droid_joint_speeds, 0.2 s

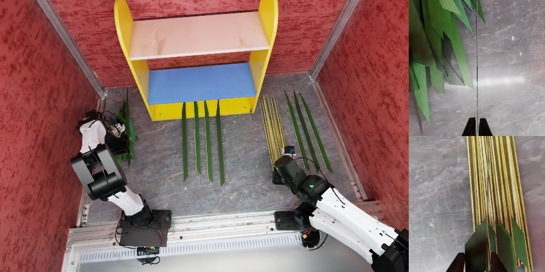R joints 39 40 22 -39 20 36, 187 -232 70, 61 4 -79, -3 -100 -7, 21. L joints 29 94 67 -65 14 20, 261 403 81, 8 -23 -97, 14 -96 24, 2. Camera -150 47 968, 48 3 -88, 1 -100 -2

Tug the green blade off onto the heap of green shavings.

[-0.20, 0.28, 0.01, 0.04, -0.20, -0.16, 1.00, 0.11, 0.20, 0.12, 0.00, -0.02, 0.20, 1.00]
